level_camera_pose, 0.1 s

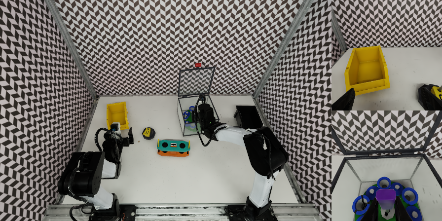R 176 738 615, -7 40 91, 100 -2 8, 21. L -242 757 490, 1 16 99, 100 -1 -1, 94. Camera 886, -1 77 63, 100 1 0
R544684404493540591600498508021 L439689372501516599600499499094

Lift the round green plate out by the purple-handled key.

R545684403517541590598500481005
